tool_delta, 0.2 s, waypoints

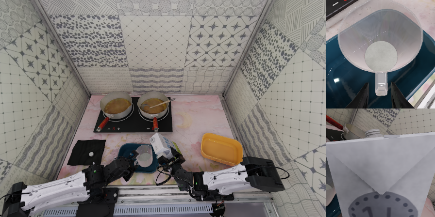R 29 709 297, -40 10 91, 74 -56 38, 50. L -150 810 255, 46 73 51, 73 2 -68, 34. Camera 890, 1 78 63, 100 -1 0

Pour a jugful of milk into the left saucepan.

R486486505505491454457 L489492452505495499501
